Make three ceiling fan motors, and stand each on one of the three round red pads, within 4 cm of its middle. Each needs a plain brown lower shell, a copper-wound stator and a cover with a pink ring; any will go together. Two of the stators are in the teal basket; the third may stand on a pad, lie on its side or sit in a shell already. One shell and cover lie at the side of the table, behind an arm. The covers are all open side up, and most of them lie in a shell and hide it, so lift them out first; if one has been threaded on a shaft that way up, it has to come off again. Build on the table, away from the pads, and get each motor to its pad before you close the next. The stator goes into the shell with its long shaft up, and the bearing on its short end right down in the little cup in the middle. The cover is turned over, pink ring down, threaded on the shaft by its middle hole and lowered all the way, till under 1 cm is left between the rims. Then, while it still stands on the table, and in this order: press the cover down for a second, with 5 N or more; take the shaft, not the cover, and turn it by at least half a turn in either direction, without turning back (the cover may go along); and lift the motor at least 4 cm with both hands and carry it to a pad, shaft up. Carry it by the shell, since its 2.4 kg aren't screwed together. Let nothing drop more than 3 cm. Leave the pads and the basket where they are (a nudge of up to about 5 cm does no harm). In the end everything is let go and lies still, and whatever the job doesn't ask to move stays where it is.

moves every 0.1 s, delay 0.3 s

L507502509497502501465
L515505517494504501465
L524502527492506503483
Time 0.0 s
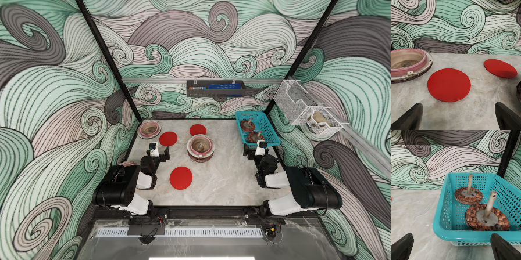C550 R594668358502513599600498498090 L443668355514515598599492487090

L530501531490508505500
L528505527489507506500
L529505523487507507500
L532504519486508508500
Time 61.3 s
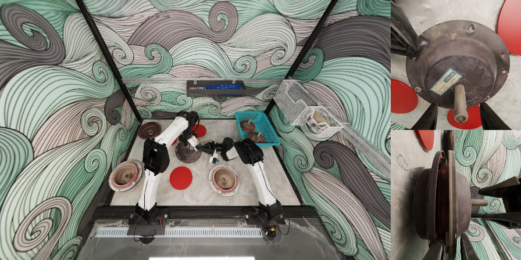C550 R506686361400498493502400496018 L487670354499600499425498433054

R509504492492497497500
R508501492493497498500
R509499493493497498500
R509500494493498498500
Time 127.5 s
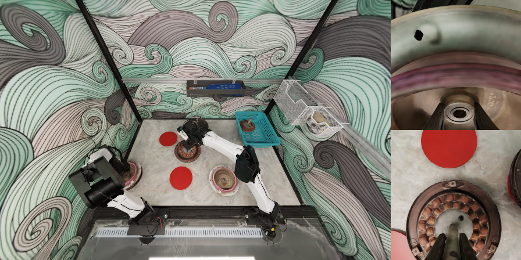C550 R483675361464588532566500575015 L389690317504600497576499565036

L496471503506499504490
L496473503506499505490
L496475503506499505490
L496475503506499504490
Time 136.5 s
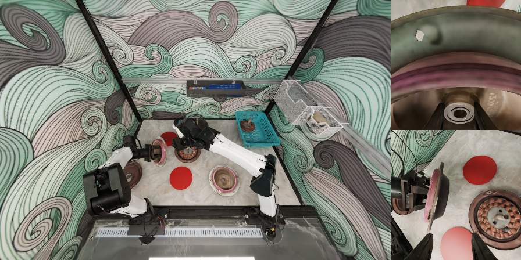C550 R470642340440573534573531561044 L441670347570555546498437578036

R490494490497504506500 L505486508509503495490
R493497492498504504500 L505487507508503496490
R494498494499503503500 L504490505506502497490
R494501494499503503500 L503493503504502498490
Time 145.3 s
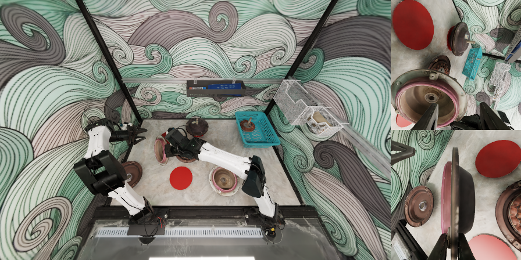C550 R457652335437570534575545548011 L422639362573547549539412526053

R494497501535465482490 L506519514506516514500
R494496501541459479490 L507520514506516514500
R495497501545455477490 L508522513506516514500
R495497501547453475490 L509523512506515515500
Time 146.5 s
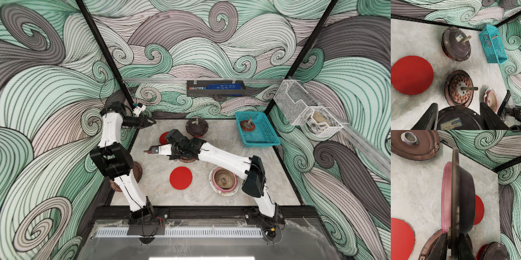C550 R457651337439570536484444581011 L434633378573554542568436464053

R495498502535466482490 L513526509508516516500
R496500501528472486490 L513526510508516516500
R496501501519482491490 L513527510508516516500
R496501501511489495490 L514528508508516516500
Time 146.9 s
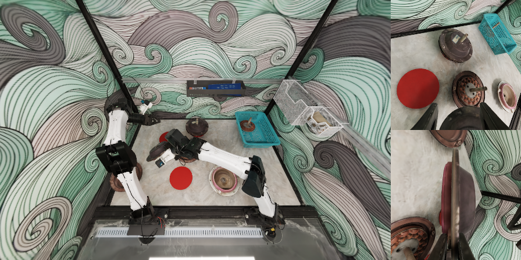C550 R456650337438569538439428533011 L441633381572557539567454442053

R496501501506494498490 L514529507507516516500
R496501501504496499490 L515528507508516516500
R496501501503498500490 L515528507508516517500
R496501501 L515529505508516517500
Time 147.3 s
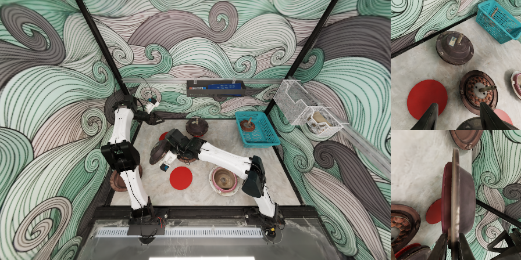C550 R456650337438569538431429514011 L447633383571560537562471427053

R496501501 L514529505508516517500
R497501501 L514529505508516517500
R497501502 L514529504508516517500
R497501502 L514529503508517517500
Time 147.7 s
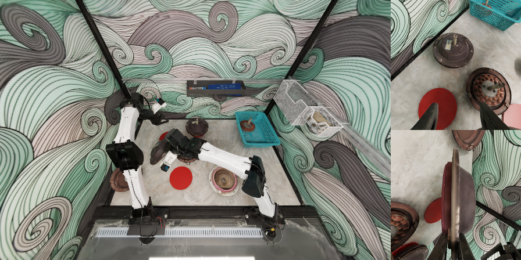C550 R456650337438568538429430511011 L455633384569563534549494413053

R497501501 L514530501508517517500
R496501501 L514530500508517517500
R497501502 L513530498508517517500
R497501502 L513530496507517517500
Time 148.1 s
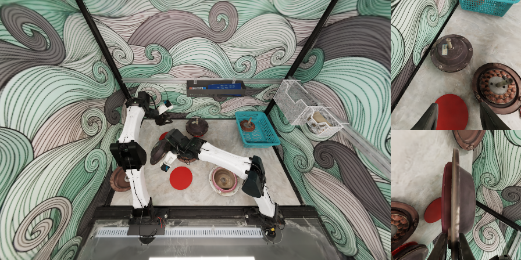C550 R456650337438568539429430511011 L462634383567567532532513406053

R497500502 L512529493507518518500
R497500501 L512527491507518518500
R497500502 L512526488507518518500
R497500502 L511526486507518518500
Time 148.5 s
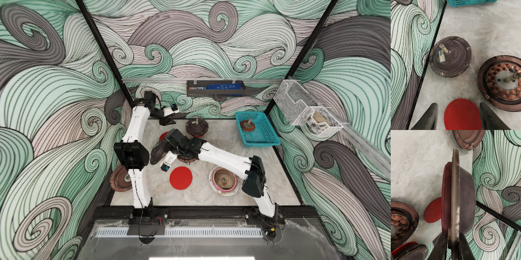C550 R456650337438568539429430511011 L468636382565570530512529405053

R497500502 L509522483507518518500
R497500502 L506515483508516517500
R497500501 L502511485506513515500
R497500502 L500512486505511513500
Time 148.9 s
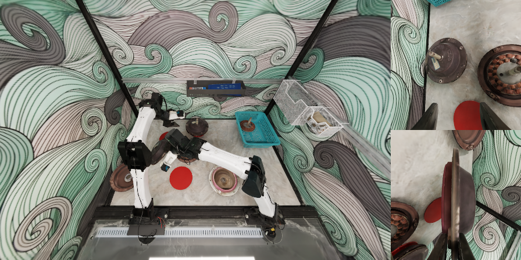C550 R456650337438568539429430511011 L474641379561575526493538408053

R496499502 L498514487503509512500
R496497502 L499517487501509512500
R496497502 L499516487501508512500
R496497502 L500515487501509512500
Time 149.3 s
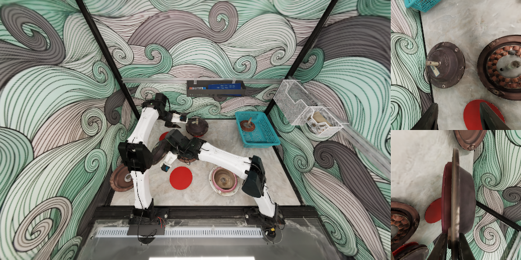C550 R456650337439569538429431511011 L477642376558578525474547415053

R496497502 L500514487501509512500
R496497502 L498513489500506510500
R496497502 L495512490498503508500
R496497502 L493512490496501507500
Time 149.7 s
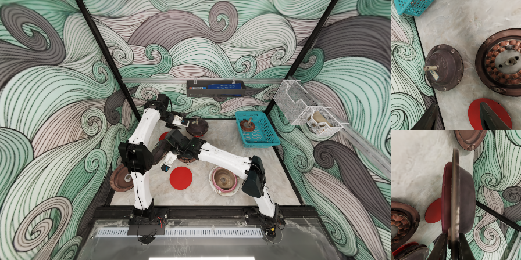C550 R456650337439569538429431511011 L478643374555580524463550421053

R496497502 L493512491496500506500
R496497502 L493513491495499506500
R497496502 L493513491495499506500
R497495502 L494511492495499505500
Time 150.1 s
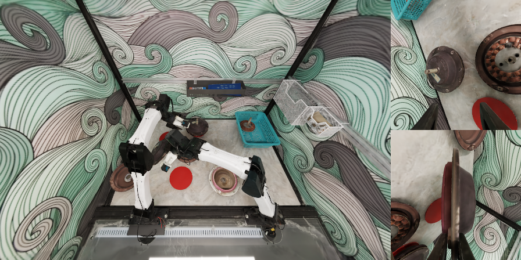C550 R456651337439569538429431511011 L479643374555580524459551424053

R497495502 L496508494496499504500
R497495502 L498504495498500502500
R496495502 L500503497
R496495502
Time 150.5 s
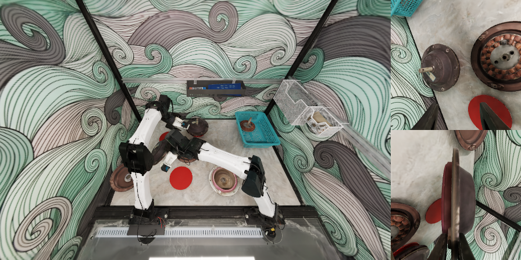C550 R456651337439569538429431511011 L477645372551583522458547422053

R497495502
R497495502 L501498501
R497495502 L501498501
R496495501 L501498501
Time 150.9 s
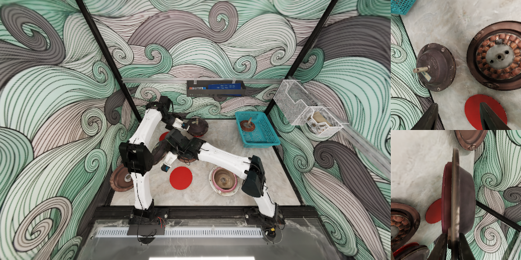C550 R456651337439569538429431511011 L477646371550584521457545421053

R497495502 L501498501
R497495502 L501498501
R497495502 L501498501
R496495501 L501498501
R496495502 L501498501
R503495504498499504490 L501498501
R509496506495497505490 L501498501
R520497502490495507490 L501498501
R532493499486493508490 L501498501
R541484491484491511490 L501498501
R542469483483489515490 L501498501
R538457476484487520490
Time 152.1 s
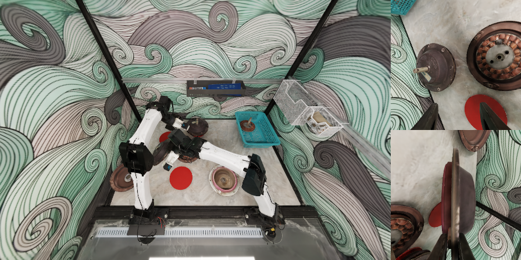C550 R459657339438571533429431515011 L477646371550584521457545422053

R532454470483485523490
R529457465483483525490
R529464462481483525490
R530471460480482525490
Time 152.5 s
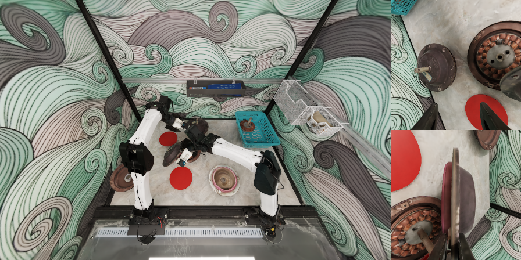C550 R476659341435574520431432527011 L477646371550584521457545422053

R531474459480482525490
R531473459481481526490
R534475457480481526490
R535475460481481527490
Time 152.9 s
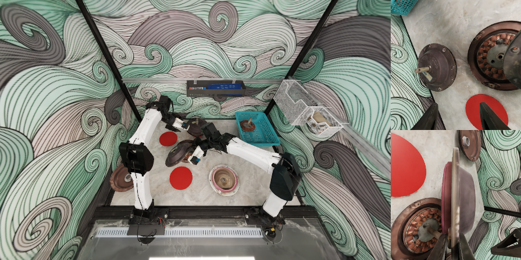C550 R489653337420560507445423533011 L477646371550584521457546422053

R533473461484480529490
R531470464488478532490
R530469466491476533490
R527474475497476532490
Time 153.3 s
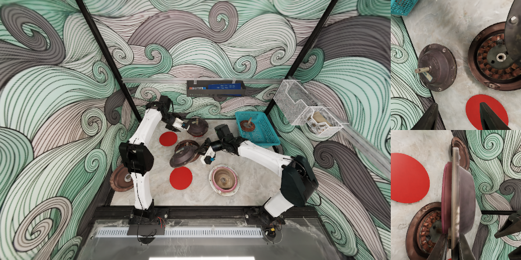C550 R501654335411546499457419541011 L477646371550584521457546422053

R525479483502476531490
R517489494507477526490
R510501502509479521490
R506510499505482513490
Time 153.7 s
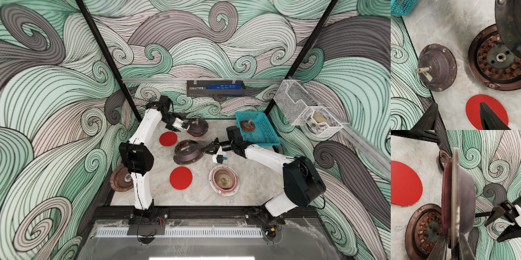C550 R509649337403523496477410537011 L477646371550584521457546422053

R501514504505486509490
R498514510506489507490
R496514513507491506490
R492518519507495505490
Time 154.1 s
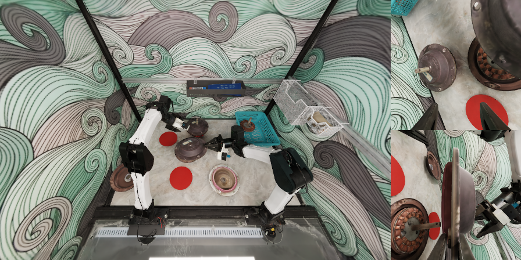C550 R511650344401509491489403523011 L477646371550584521457546422053

R490521523507498504490
R489522523505499503490
R487524523504502503490
R488524521502503502490
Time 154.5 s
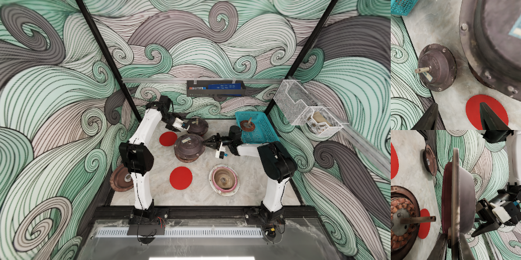C550 R508653351401503489496400508011 L477646371550584521457546422053

R489522519500504501490
R490523514497504500490
R491524511495504499490
R492526509493504499490
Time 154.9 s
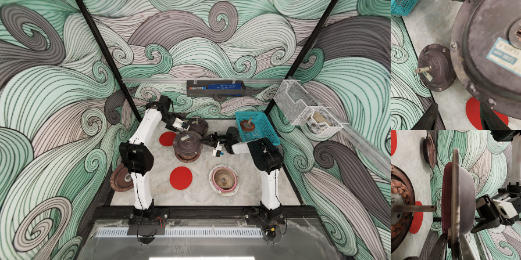C550 R506659358401498489502400494011 L477646371550584521457546422053

R493523508491504498490
R495523507490504497490
R495521507490504497490
R495522507491504497490
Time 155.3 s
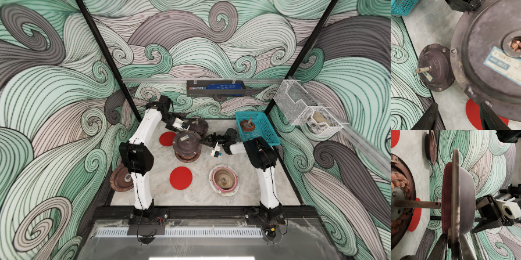C550 R505662359401497489504401490011 L477646371550584521457546422053

R495525507490504497490
R495527508489504497490
R495525508489504497490
R495521507489504497490
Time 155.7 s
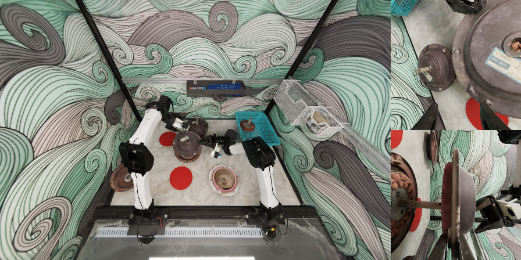C550 R505663359401497489505401489011 L477646371550584521457546422053

R495517507489504497490
R495515507490504497490
R495515507489504497490
R495516507489504497490
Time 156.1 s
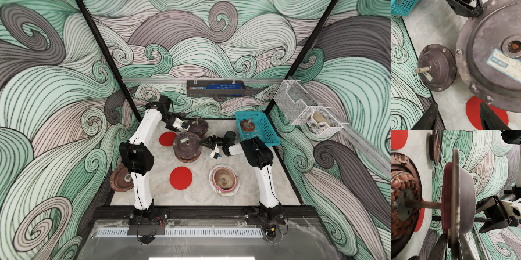C550 R505666359401496489505401489011 L477646371550584521457546422053

R496516507489504497490
R497514506490504497490
R499511505491503497490
R500507503494501498490
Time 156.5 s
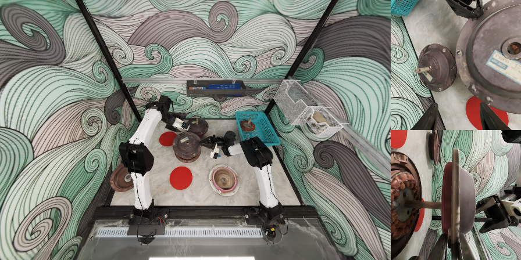C550 R504667360401496491505401491011 L477646371550584521457546422053

R500504500496500498490
R501502497
R501500496
R501498496502498500490
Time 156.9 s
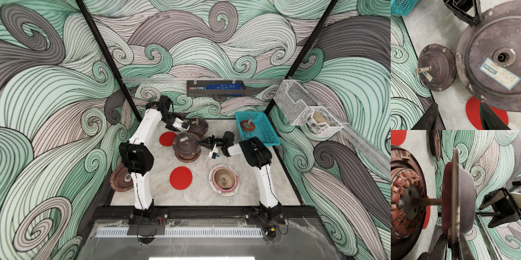C550 R503670362400498495502400498011 L477646371550584521457546422053

R501497496503498501490
R501497496503498501490
R501497496503498501490
R501497496503498501490
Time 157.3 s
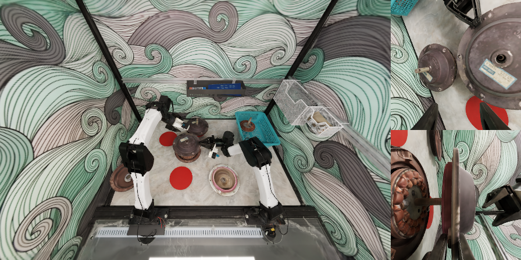C550 R503671362400499495501400501011 L477646371550584521457546422053

R501497497503498500490
R501498498
R501498499
R500498500
R500498501
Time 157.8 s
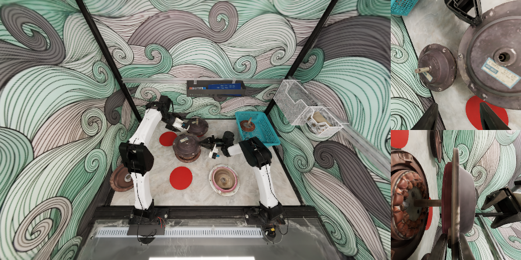C550 R503670361400499493501400499011 L477646371550584521457546422053

R500498501
R500498501
hold
R500498501
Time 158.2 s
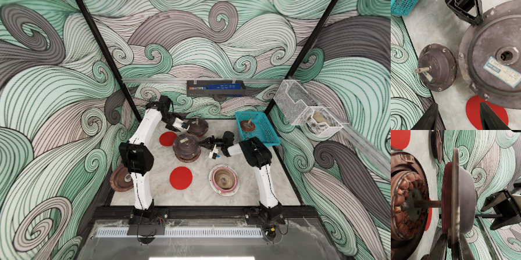C550 R503670361400499493502400497011 L477646371550584521457546422053

R500498501
R500497501
R500497501
R500496501
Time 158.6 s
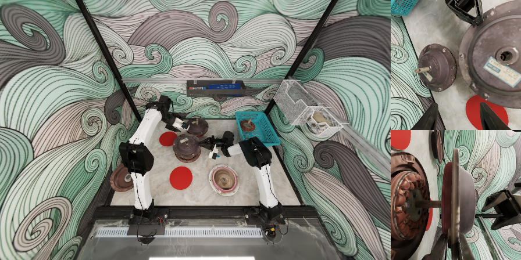C550 R503671361400499493501400498011 L477646371550584521457546422053

R500496501
R502494504
R503492507
R502493506
R500494505
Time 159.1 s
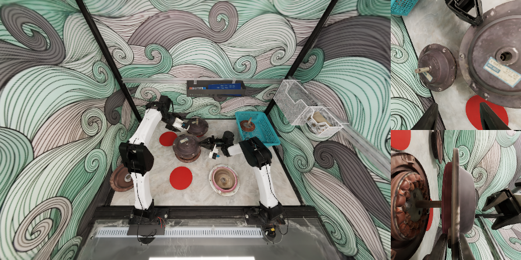C550 R503671361400499493501400499011 L477646371550584521457546422053

R500495505
R500494505
R500494505
R500494504
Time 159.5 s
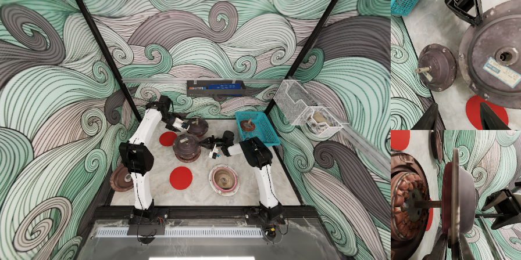C550 R503670361400500493500400500011 L477646371550584521457546422053

R501495504
R501497502
hold
hold
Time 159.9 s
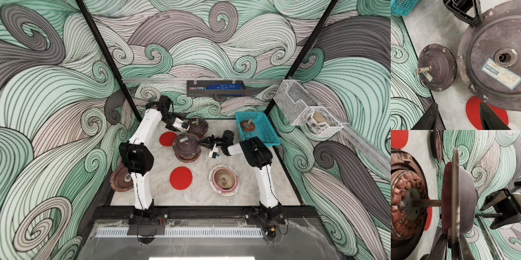C550 R503669362400499493501400499011 L477646371550584521457546422053

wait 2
R501502499
R501504500
R501507500
R501509500
R501510500
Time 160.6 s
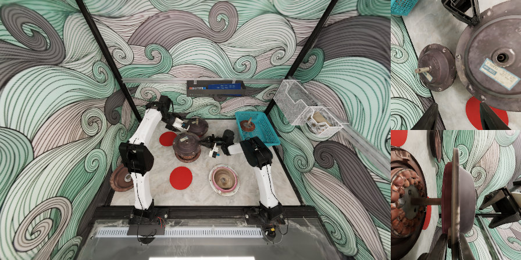C550 R503669362400499493501400498011 L477646371550584521457546422053

R500513500
R500516500
R500519500
R500522500
R500523500
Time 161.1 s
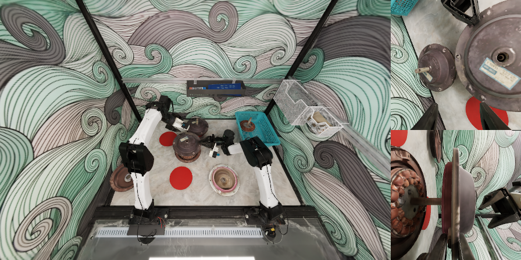C550 R503668362400499492502400497011 L477646371550584521457546422053

R500524500497501500490
R500524500496501499490
R500523500496501499490
R500523501496501499490
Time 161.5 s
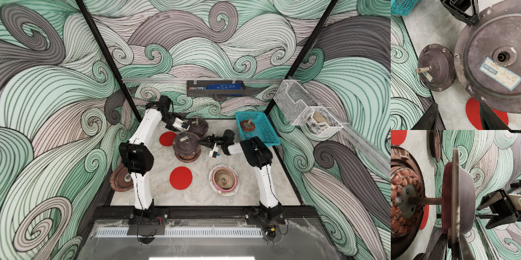C550 R503668362400498492502400495011 L477646371550584521457546422053

R500523500496501499490
R500520500496501499490
R500513500497501499490
R500505500
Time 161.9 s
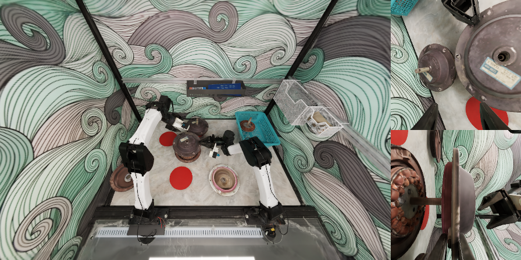C550 R503671362400498492502400496011 L477646371550584521457546422053

R500502499
R500502499
R500502499
hold
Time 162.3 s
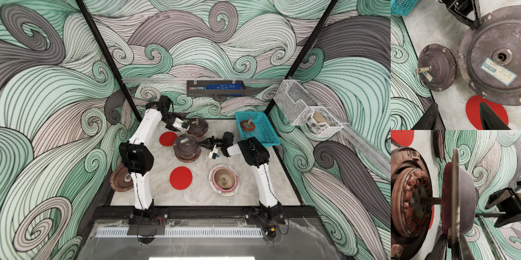C550 R504674362400498493502400498011 L477646371550584521457546422053

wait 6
R500508500 L501506496498501504500
R500514500 L503512493497502507500
R500519500 L505521486496504513500
R500520501 L504529482494505518500
R500518501 L502536477493507523500
R499516501503500501490 L499540475492507526500
R499513502504499501490 L497543475491508527500
